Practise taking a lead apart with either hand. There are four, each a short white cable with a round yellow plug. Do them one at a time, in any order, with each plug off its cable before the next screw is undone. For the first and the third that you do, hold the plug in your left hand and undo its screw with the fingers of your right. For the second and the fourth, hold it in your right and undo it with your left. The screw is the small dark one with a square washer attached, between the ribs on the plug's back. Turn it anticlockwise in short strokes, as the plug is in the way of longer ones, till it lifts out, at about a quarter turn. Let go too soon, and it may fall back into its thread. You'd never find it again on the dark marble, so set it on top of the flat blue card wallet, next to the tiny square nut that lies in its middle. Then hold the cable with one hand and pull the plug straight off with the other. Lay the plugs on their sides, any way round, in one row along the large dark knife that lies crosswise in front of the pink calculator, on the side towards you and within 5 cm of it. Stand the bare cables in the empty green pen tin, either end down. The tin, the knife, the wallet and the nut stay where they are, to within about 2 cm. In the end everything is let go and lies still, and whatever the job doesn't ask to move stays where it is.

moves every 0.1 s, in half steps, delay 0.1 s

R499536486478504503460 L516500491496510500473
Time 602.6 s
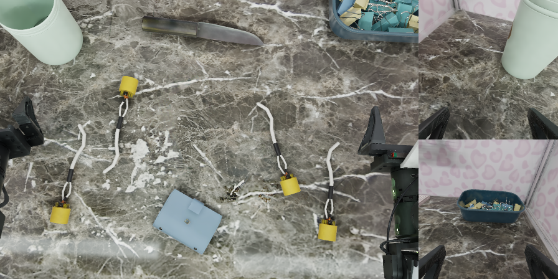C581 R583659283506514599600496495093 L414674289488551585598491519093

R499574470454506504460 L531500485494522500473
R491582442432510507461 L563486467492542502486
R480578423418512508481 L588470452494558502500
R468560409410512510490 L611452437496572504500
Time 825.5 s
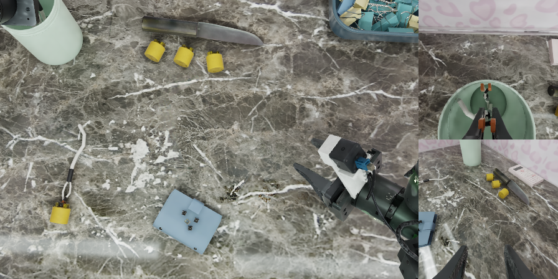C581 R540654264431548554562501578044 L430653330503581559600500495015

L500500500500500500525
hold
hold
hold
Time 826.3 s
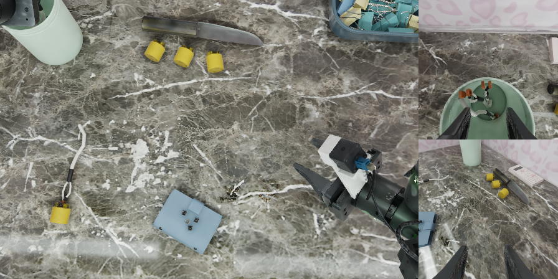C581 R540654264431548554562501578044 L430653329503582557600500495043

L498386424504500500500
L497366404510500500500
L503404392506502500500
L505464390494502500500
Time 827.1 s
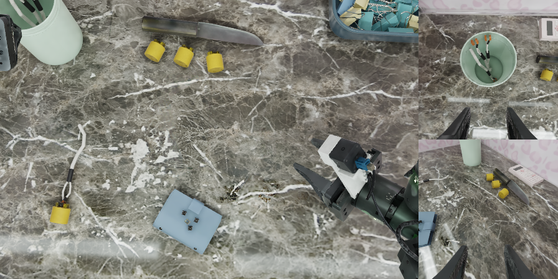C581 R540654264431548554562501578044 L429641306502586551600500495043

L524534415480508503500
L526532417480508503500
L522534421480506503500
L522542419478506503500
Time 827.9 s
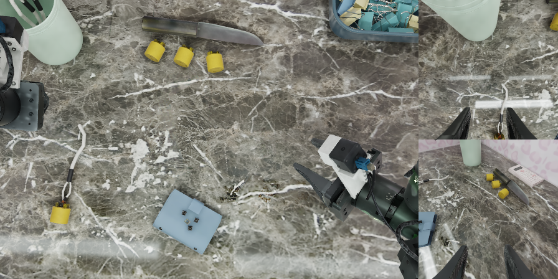C581 R540654264431548554562501578044 L434657285503596529599501489043

L518542423478504501500
L520544421478504501500
L520546421476502501500
L520542425478502501500
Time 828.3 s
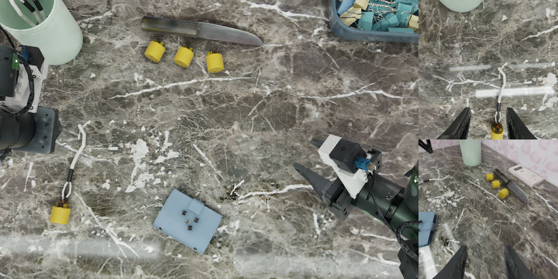C581 R540654264431548554562501578044 L437666276502598518599500485043

L519538433480502501500
L515534437482502501500
L515530441484502501500
L514524447486500501500
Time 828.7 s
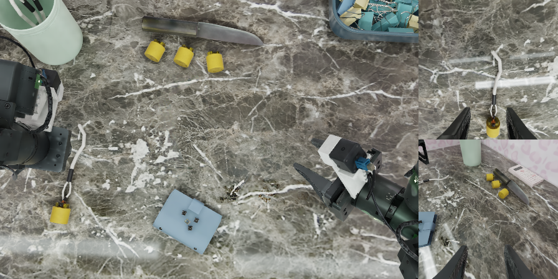C581 R540654264431548554562501578044 L439672268501600509599500483043

L512520455488500501500
L510516461490500500500
L508514462490500500500
L508516462488500501500
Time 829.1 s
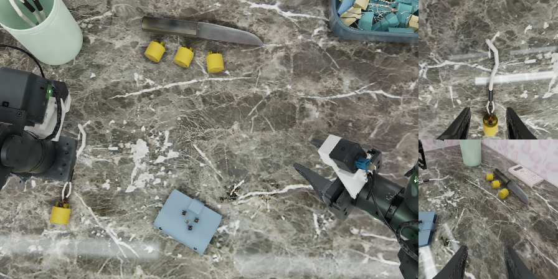C581 R540654264431548554562501578044 L440675265501600504598500482043

L508516462488500501500
L508518462488500501500
L506518462488500501500
L504516466490500500500
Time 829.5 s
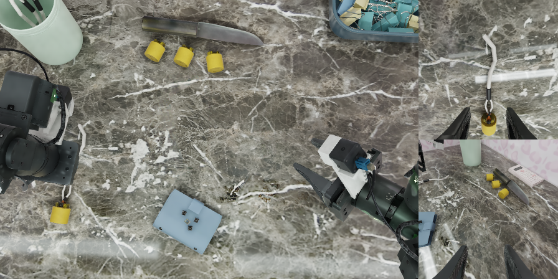C581 R540654264431548554562501578044 L441676263500600503598500481043

L505512470490498500500
L505510472492498498500
L505510474492500498500
L505510474492500500500
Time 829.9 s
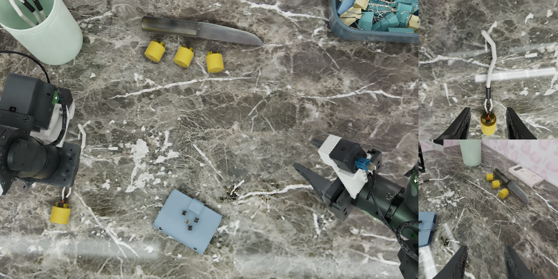C581 R540654264431548554562501578044 L441677262500600501598500481043

L503506478494500500500
L503502484
L500498490
L500496494
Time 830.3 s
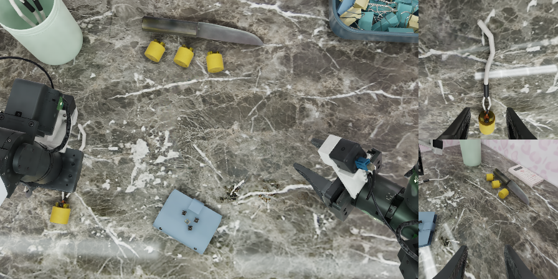C581 R540654264431548554562501578044 L441678259500600499598500481043

L500494496
L500494498
L500496498
L500496500
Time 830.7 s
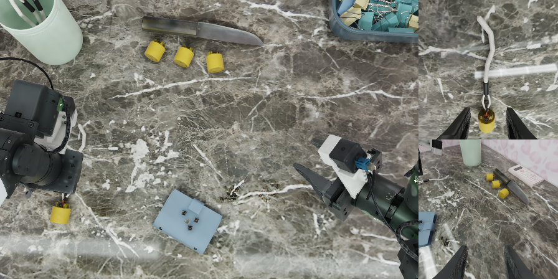C581 R540654264431548554562501578044 L441678259500600498598500481043

hold
hold
hold
L500508500500500500492
L498518500500500500492
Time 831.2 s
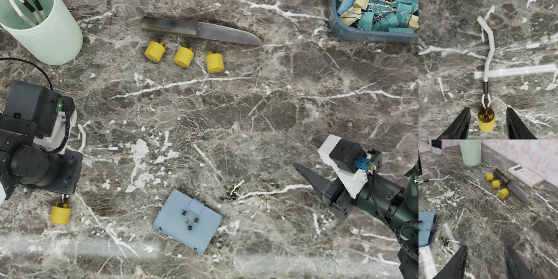C581 R540654264431548554562501578044 L441678259500600498598500481042

L496532498500500500495
L496542504
L496536510
L497534514
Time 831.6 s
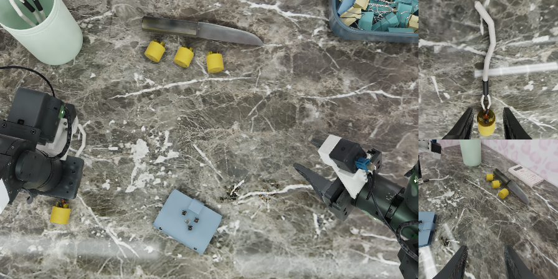C581 R540654264431548554562501578044 L441681256500600497598500481036

L499534516
L499538512
L496538510
L496532510
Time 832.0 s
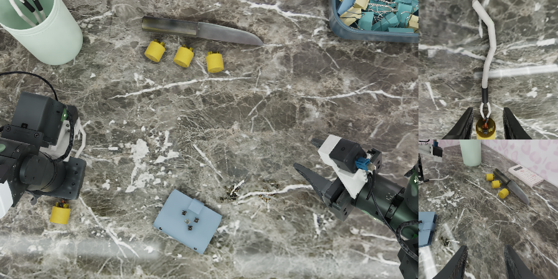C581 R540654264431548554562501578044 L441685257500600498598500481036

L496530510
L497530512
L496532510
L496526508
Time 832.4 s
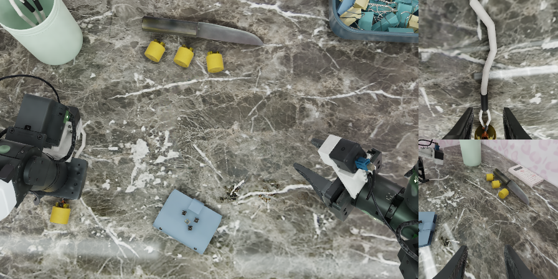C581 R540654264431548554562501578044 L441687257500600499598500481036

L496522508
L496516508
L496516508
L496516506
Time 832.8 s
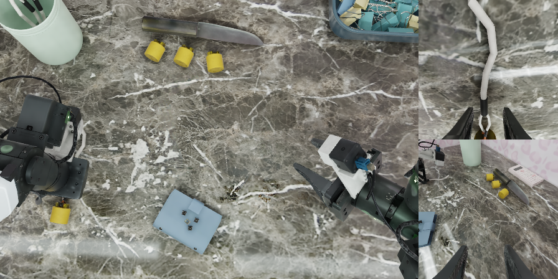C581 R540654264431548554562501578044 L441688257500600499598500481036

L496516506
L496514504
L496506504
hold
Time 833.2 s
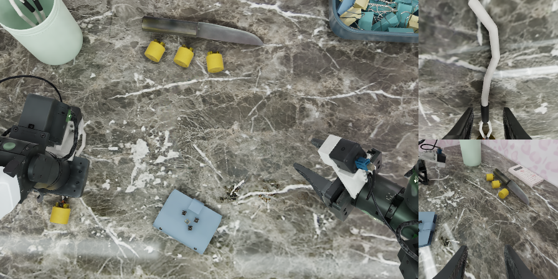C581 R540654264431548554562501578044 L441690258500600498598500481036

hold
hold
hold
R500500500500500500522 L500500498500498500464
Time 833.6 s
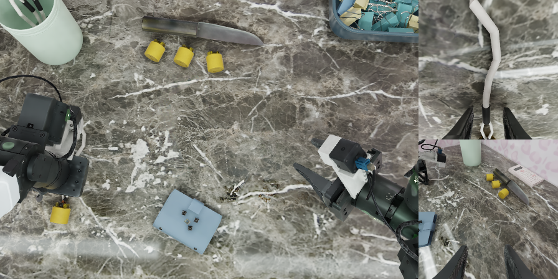C581 R540654264431548554562501578044 L440690258500600498598500481036

R500500500500500500522 L500500498500498500464
R500498500500500500512 L500500498500498500485
L500500498500498500493
L500500500500498500493
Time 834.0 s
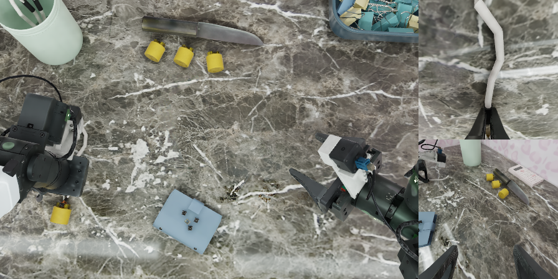C581 R540654264431548554562501578065 L440690258500600499598500481008

L500500498500500500493
R496496506506506498500 L502488492496492500493
R493494512510512498500 L503474484492484498493
R475494511516518495500 L524444493494466494493
R462498510518522495500 L547416510498452490493
